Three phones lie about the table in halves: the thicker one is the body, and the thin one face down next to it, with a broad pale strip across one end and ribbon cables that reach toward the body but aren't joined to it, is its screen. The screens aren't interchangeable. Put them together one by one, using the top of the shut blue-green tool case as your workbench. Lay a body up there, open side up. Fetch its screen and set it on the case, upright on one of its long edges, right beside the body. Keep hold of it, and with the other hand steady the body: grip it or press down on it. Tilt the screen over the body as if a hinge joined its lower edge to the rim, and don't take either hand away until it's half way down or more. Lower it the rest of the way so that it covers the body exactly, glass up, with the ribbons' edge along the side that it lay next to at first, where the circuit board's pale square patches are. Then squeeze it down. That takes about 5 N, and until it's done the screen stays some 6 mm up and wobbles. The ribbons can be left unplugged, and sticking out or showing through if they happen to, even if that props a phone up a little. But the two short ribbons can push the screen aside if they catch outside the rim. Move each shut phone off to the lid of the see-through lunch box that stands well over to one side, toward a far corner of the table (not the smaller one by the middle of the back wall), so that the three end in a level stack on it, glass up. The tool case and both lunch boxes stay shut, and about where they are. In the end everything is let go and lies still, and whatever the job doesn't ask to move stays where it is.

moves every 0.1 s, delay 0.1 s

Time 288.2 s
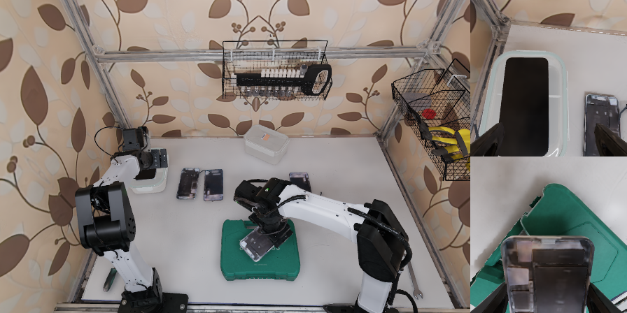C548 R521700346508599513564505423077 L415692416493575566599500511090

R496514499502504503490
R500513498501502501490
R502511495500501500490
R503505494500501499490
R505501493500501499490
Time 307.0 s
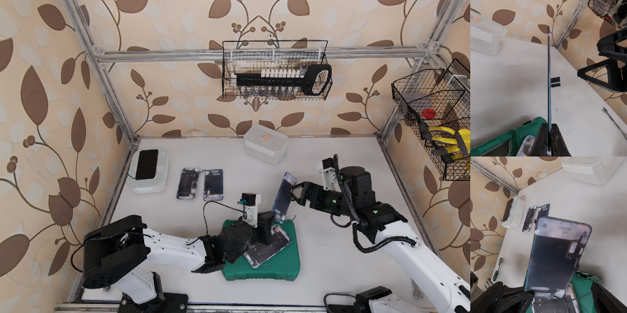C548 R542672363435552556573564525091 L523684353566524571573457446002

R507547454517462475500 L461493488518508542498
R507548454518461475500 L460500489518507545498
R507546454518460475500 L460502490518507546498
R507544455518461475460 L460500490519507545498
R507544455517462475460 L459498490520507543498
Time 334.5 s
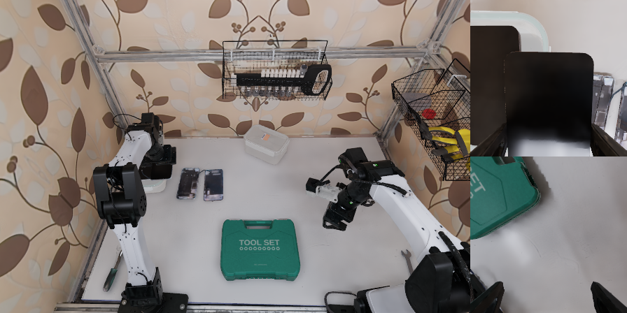C548 R567686354479597512550500587091 L423697416495594533599501510078

L497489507504500500490
L498495503
L500498502
L501498502
L501498502
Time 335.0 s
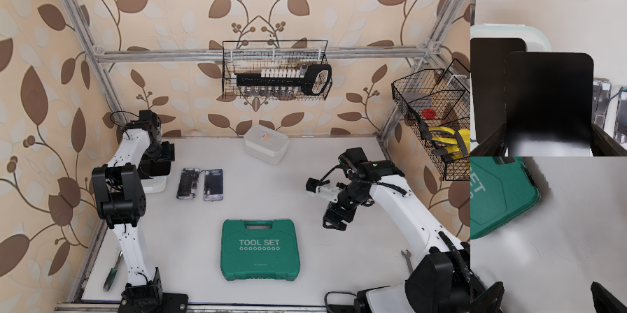C548 R567686354479597512550500587091 L422695418495593536599501511078

L501498502
L501498502
L501498502
L500498502
L500498501
L500498501
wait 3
L495500501499502499490
L489502502498504498490
L475507505497503498490
L463517505495503498490
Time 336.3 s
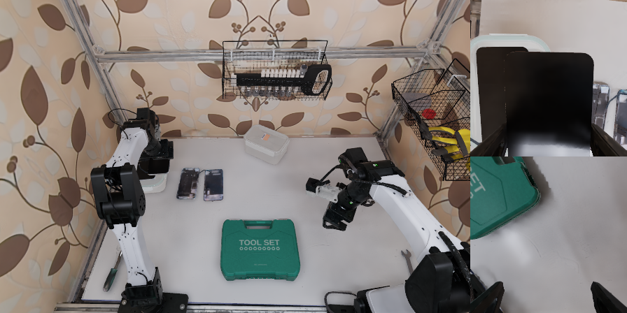C548 R567686354479597512550500587091 L420692420495592539600501509078

L460525506495501499490
L462526507496501499490
L477525503496501499490
L488523500496501499490
L498521498497501499490
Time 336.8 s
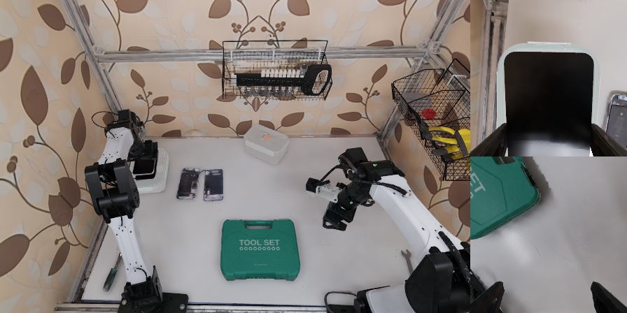C548 R567686354479597512550500587091 L404698423494593537599502511078

L501521498497500499490
L502520497497500498490
L502520495496500498490
L502518494496500498490
L502518494496500498490
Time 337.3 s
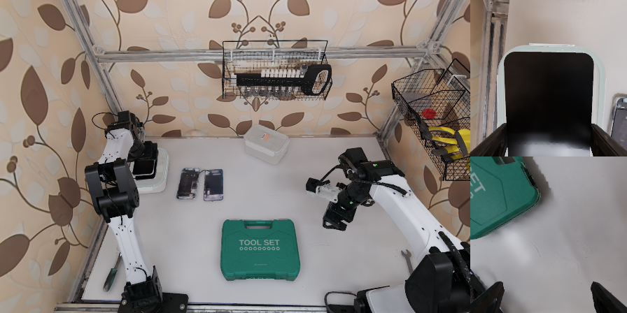C548 R567686354479597512550500587091 L404700424494592538599502511078

L503518494496500498490
L503517494496500498490
L502514495496500498490
L502509497
L501504498
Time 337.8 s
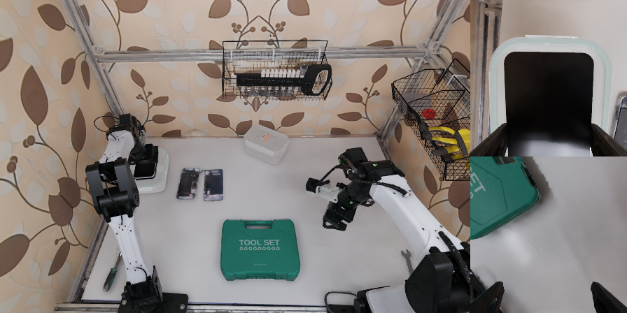C548 R567686354479597512550500587091 L404704423495594535599501511078

L501501498
L500500498
L500500498
L500500498
L500500498
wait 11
L500500499500500500515
L500500499500500500514
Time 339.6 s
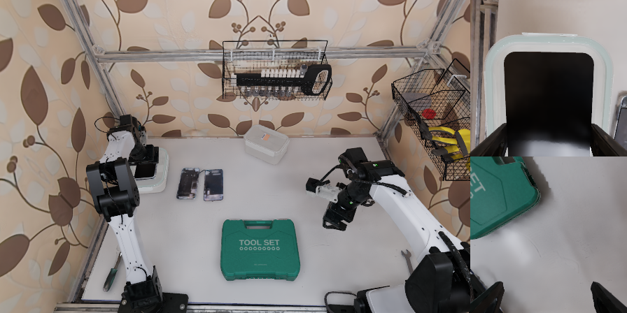C548 R567686354479597512550500587091 L404704423496594535599501511078

L500499499500500500512
L499497500
L499497501
L500497501
L500488501502500501500
L501480501504500501500
L501473499506500501500
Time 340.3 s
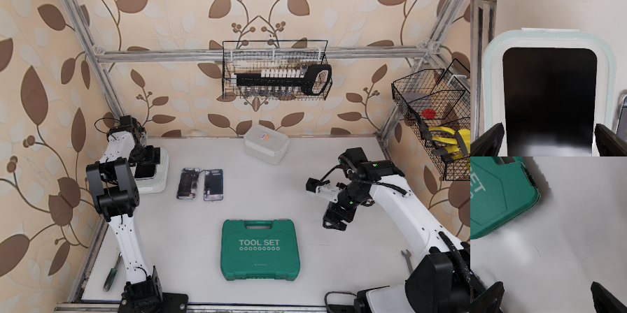C548 R567686354479597512550500587091 L404705422496594534599501511090

L502466499507500501500
L503457496508500502500
L505453493508499502500
L515467487499499501500
L524481481491500500500
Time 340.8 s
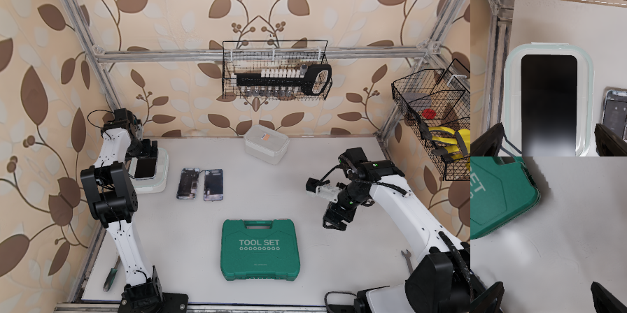C548 R567686354479597512550500587091 L405692420494591541599501511090

L535493483486501500500
L545499484483502499500
L545503487483502500500
L543515490483502500500
L540526490483502500500
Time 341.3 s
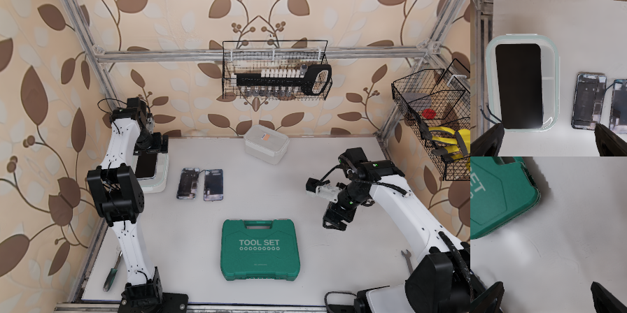C548 R567686354479597512550500587091 L419683417497595532600501507090

L535528492485501500500
L533532494487501500500
L531534495488501499500
L530536496489502499500
L527538496489502500500
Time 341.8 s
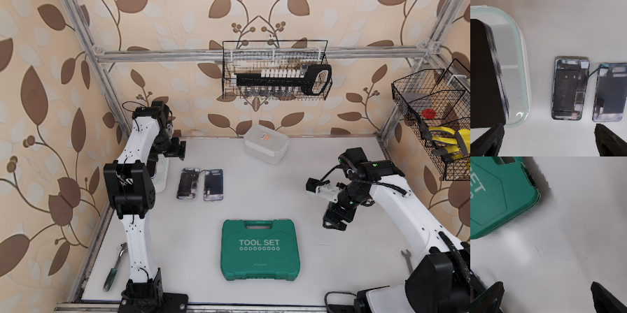C548 R567686354479597512550500587091 L433691414499598518600500502090

L524537496490502500500
L521534496491501500500
L517529497493501500500
L514527497493500500500
L512525498494501500500
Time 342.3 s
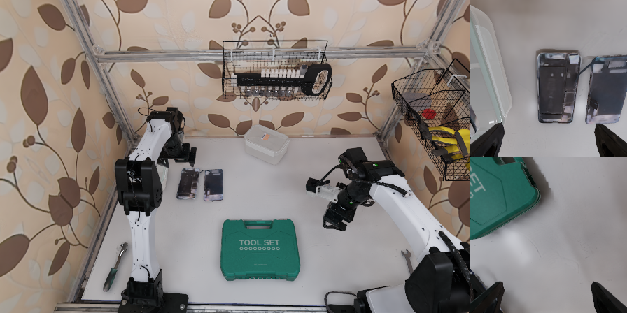C548 R567686354479597512550500587091 L441699413500599510600500500090

L511524498494501500500
L511523498494501500500
L511523497494501500500
L510521498495501500500
L507520497495501501500
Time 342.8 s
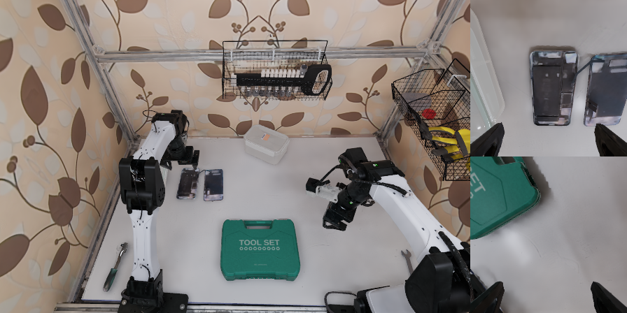C548 R567686354479597512550500587091 L443702412500600507600500499090

L504520497495501501500
L503520497495500501500
L503519498495500501500
L503518499496500501500
L503516499496500501500
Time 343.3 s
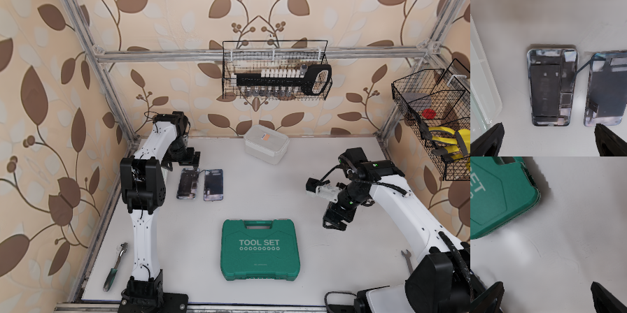C548 R567686354479597512550500587091 L443704412500600506600500499090

L503515499496500501500
L503515499496500501500
L503513499497501500500
L503506500
L502500500
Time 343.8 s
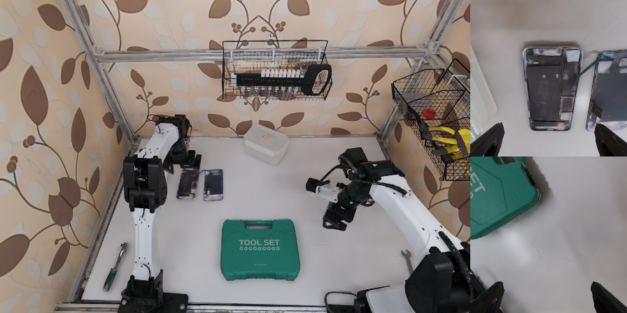C548 R567686354479597512550500587091 L444708411499600502600501499090

hold
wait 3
L500507502501501500500
L500514505502502501500
L500521504
L500523503
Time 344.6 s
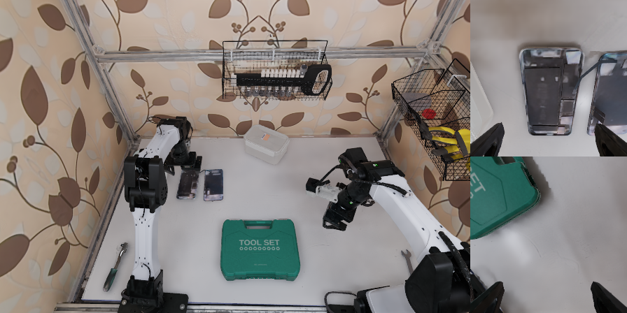C548 R567686354479597512550500587091 L444712412499600502600501498090

L500522503501502500500
L500517504
L500513505
L500514502500501500500
L499513501
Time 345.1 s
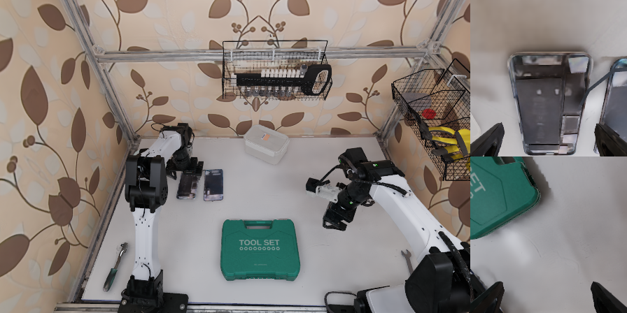C548 R567686354479597512550500587091 L444718411500600503600501497090

L499512501
L499514499
L499513499
L499511499
L499510500499500501500
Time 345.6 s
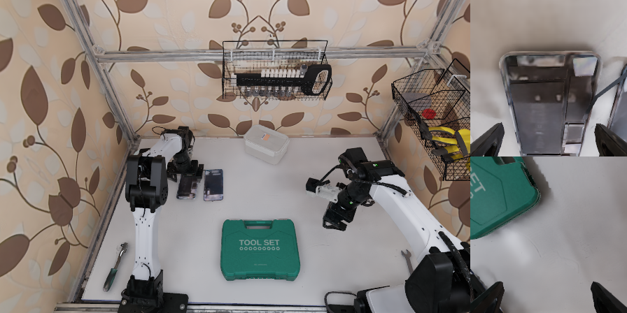C548 R567686354479597512550500587091 L444721411500600503600501497090

L499508499
L499507499
L500506499
L500505499
L499505499
L499506499
L499504499
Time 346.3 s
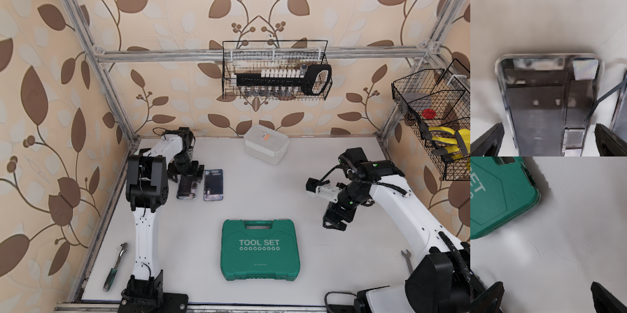C548 R567686354479597512550500587091 L444722411500600502600501497090

L499502500
hold
hold
hold
L499499501500500500464
L499499501500500500464
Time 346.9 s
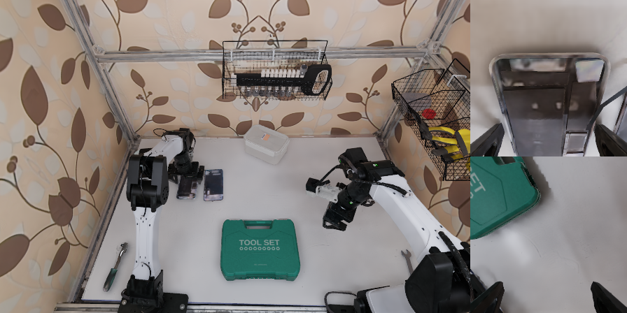C548 R567686354479597512550500587091 L444723411499600502600501497084

L499499501500500500478
L500499502501500500478
L500499502501500500478
L500490503502500500490
L500481504503500500490
L501469500
L501459495501499500490
L502443490501498500490
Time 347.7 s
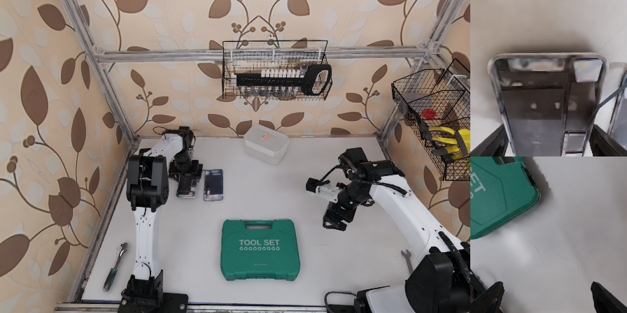C548 R567686354479597512550500587091 L444721412499600502600501497078

L503427489502497499490
L510425483504493499490
L515430475504490499490
L527446462504483498490
L537461456505478496490
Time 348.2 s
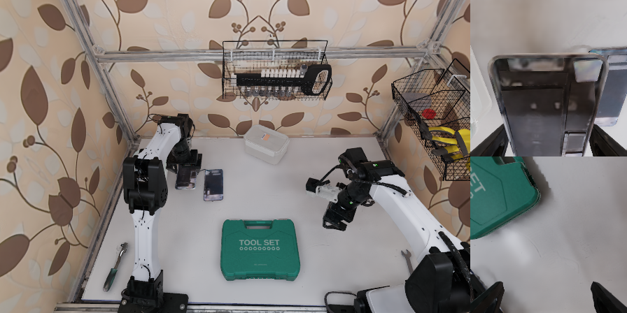C548 R567686354479597512550500587091 L448703409500600505600500502078

L543476444503473496490
L547483441503470495490
L548486441504469495490
L548487440504467495490
L547487440503466495490
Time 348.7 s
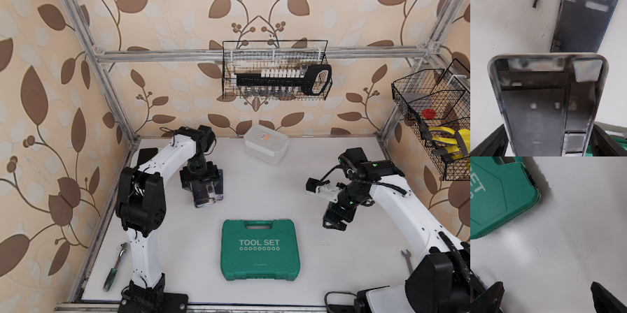C548 R567686354479597512550500587091 L466699385500600502596500528078

L547488439502466495490
L545490438501465495490
L544491437501465495490
L543495437500466496490
L544498438499467497490
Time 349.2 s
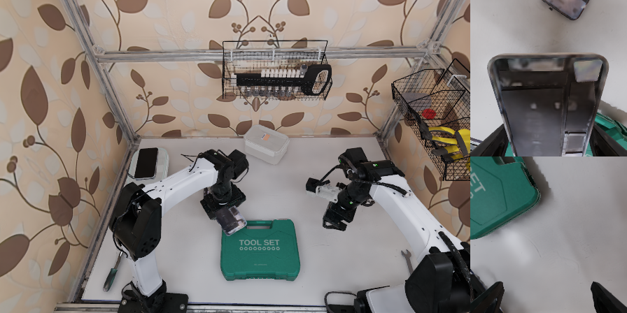C548 R567686354479597512550500587091 L488698360501600503583498556078

L538503447499472498490
L532506455499476498490
L520512471499483499490
L510518482499488499490
L501523491499493500490
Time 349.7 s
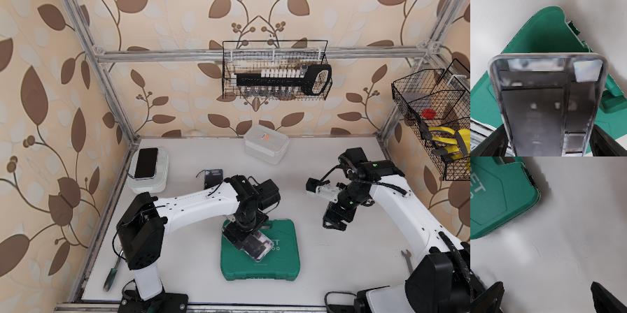C548 R567686354479597512550500587091 L504700342502600503569497573078

L497525495499497501490
L495520496499498501490
L494515496499499502490
L494508496
L495503496
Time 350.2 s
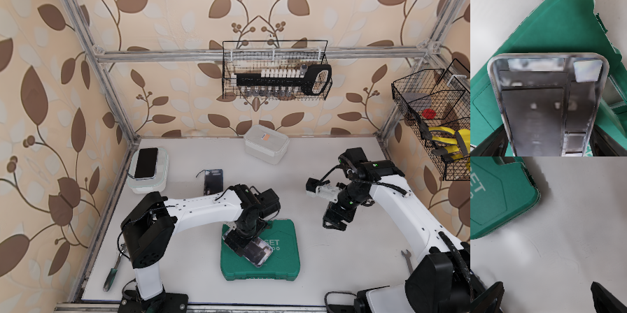C548 R567686354479597512550500587091 L503709341501600501566499575078

L495502496
L494502496
L494501495
L494501496
L494501496
L494501496
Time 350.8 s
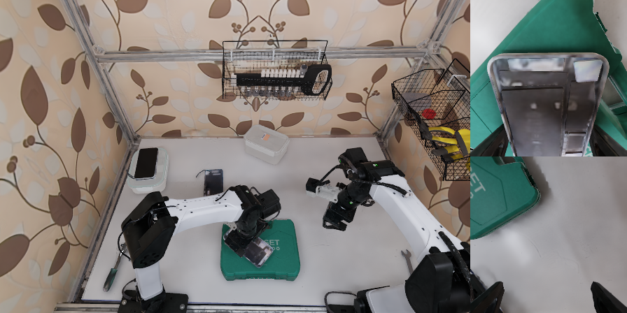C548 R567686354479597512550500587091 L504709341501600502566498575078

L494501496
L494501496
L495501496
L494501496
L494501496498499502515
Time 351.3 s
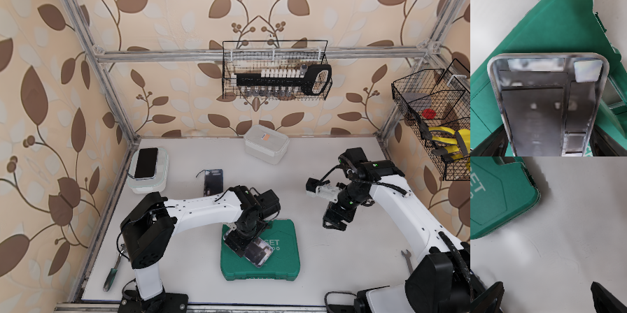C548 R567686354479597512550500587091 L504709341501600503566497575078

L495501496498499502515
L495501496498499501512
L495501496
L496501496
L497501497
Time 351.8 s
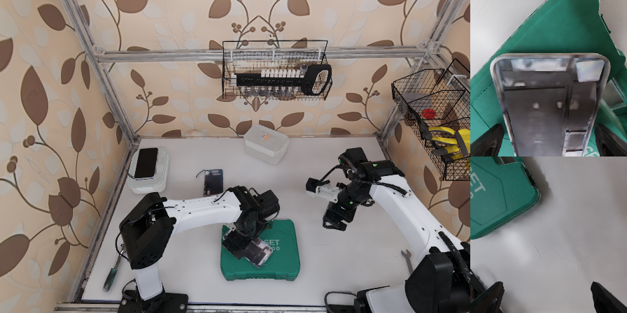C548 R567686354479597512550500587091 L503709340501600502565497576090

L498495497
L499488498500501500500
L497478500
L498468504502502498500
L499459511503505498500
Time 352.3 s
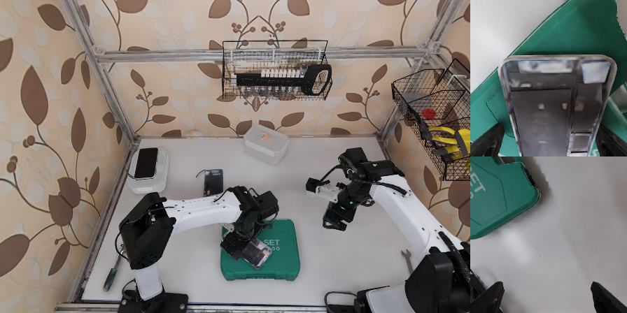C548 R567686354479597512550500587091 L501708339498600499565502576090

L501456517504508498500
L497466538507516498500
L491477556510523498500
L481490572511528500500
L477498582512532501500
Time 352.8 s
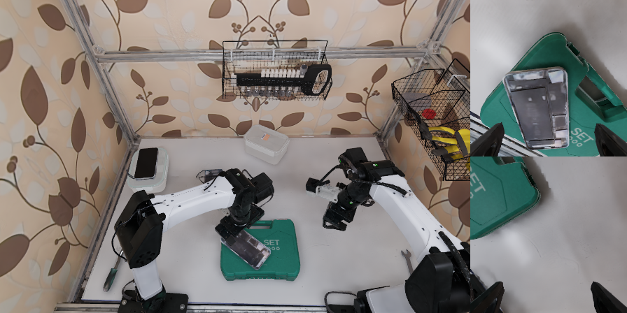C548 R567686354479597512550500587091 L496698350499600503574499567090

L476504585512534502500
L476505587513535502500
L478503587514534502500
L479501588514533501500
L482500583514531501500
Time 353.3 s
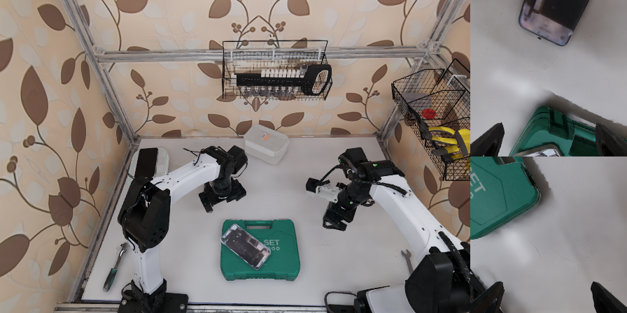C548 R567686354479597512550500587091 L482702374497600507590500543090

L483500579513529501500
L485499570512525501500
L486498566512523501500
L488498557511519501500
L490498551510516500500
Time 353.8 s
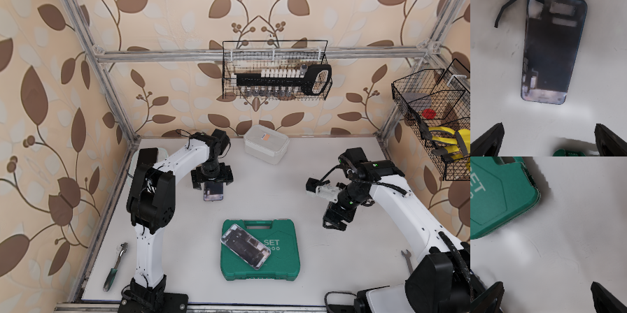C548 R567686354479597512550500587091 L472706395498599512598500518090

L494497543510512500500
L496496538509510500500
L501498528507507500500
L504501521506504500500
L504500517506503499500
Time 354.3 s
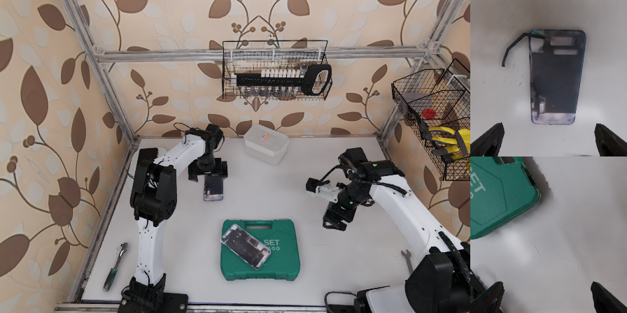C548 R567686354479597512550500587091 L469708403498599513600501508090

L504498517506502499500
L504498517506502499500
L504498517506502499500
L504498517506502499500
L504498517506502499500
L504497516506502499500
L503495514506501499500
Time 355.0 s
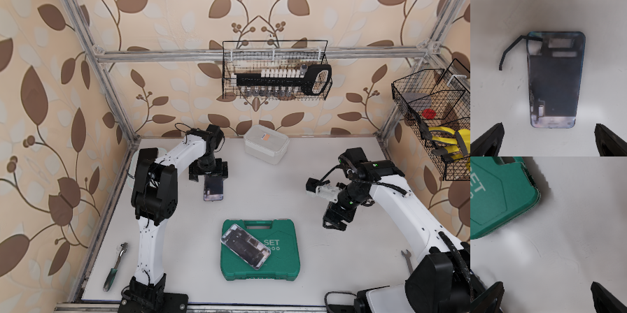C548 R567686354479597512550500587091 L469709404498599514600501506090

L502495510505500499500
L500496506
L499497503
L498498501
L498498500
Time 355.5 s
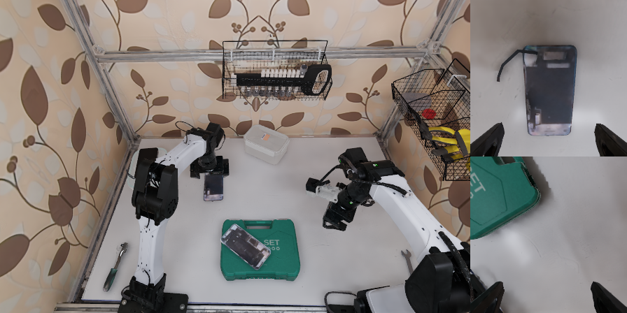C548 R567686354479597512550500587091 L470708407499598518600500505090

L499499499
L499499499
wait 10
L500506500
L500513501
L500523502
L501528503
L501527504499500500500
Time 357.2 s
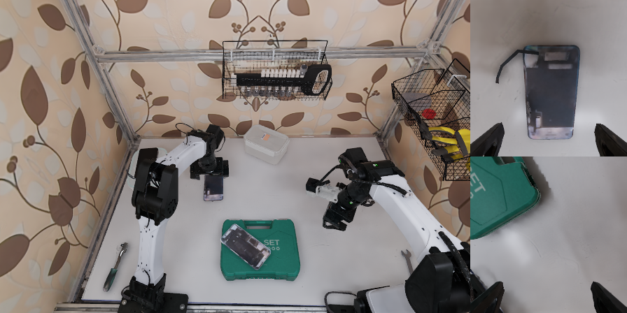C548 R567686354479597512550500587091 L470712407499598519600500505090

L501527504
L501527503
L500526500
L501524500
L501523500497501501500
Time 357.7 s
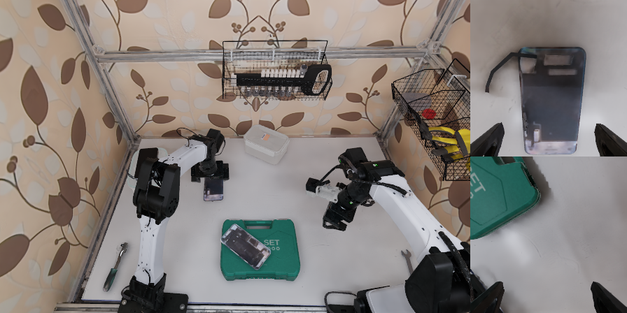C548 R567686354479597512550500587091 L470716408499598519600500506090

L501523500497501501500
L500522499497501501500
L500521499
L501521500
L501520500
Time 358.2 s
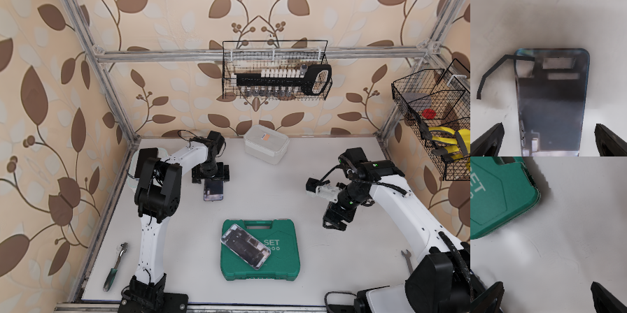C548 R567686354479597512550500587091 L470719408499598519600500506090

L500519499
L500516498
L500514498
L500514497
L500514497
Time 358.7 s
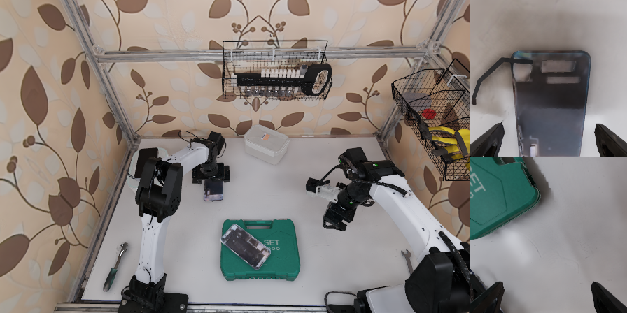C548 R567686354479597512550500587091 L470720409499598519600500506090

L500513497
L500509497
L500503499
hold
hold
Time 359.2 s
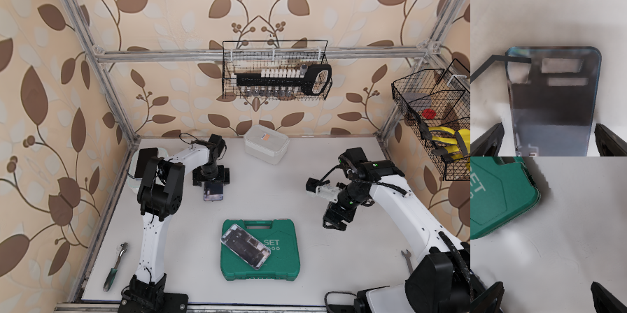C548 R567686354479597512550500587091 L470723408498598517600501505090

L501501500500500500464
L501501500500500500464
L500501499500500500479
L500501499500500500479
L500501499500500500479
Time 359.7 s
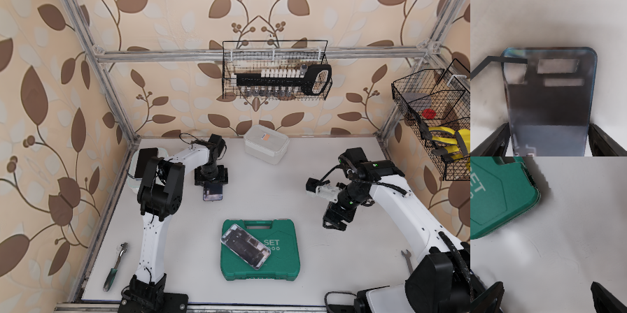C548 R567686354479597512550500587091 L470723408499598517600501505077

R496499502501501502500 L501491501502500500490
R492498504502502504500 L502481502503500499490
R478493509503508512460 L504468501504500498490
R465489513503514519460 L505454500504500498490
R446482518504521529460 L506435497505499496490
R433477521505527537474 L508417497507499493490
R427473524506531541483 L516404499514498483490
